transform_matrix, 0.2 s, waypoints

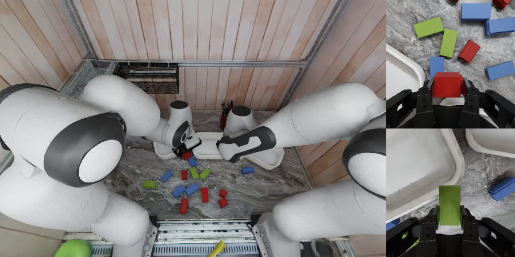R 320 -124 110, 0 0 -100, -48 -88 0, 29. L 329 86 113, -7 -5 -100, -55 84 0, 40. Camera -125 58 879, 63 -1 -77, -1 -100 0
right matrix: 0.877 -0.481 0.003 0.320 -0.481 -0.877 0.003 -0.124 0.001 -0.004 -1.000 0.110; gripper: 0.029
left matrix: -0.832 -0.550 -0.073 0.329 -0.548 0.835 -0.051 0.086 0.089 -0.003 -0.996 0.113; gripper: 0.040

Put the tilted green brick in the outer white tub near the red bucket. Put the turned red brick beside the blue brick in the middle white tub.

right matrix: 0.856 -0.517 -0.004 0.362 -0.517 -0.856 0.003 -0.183 -0.005 0.000 -1.000 0.111; gripper: 0.000
left matrix: -0.968 -0.234 -0.091 0.359 -0.234 0.972 -0.021 0.031 0.093 0.001 -0.996 0.118; gripper: 0.000
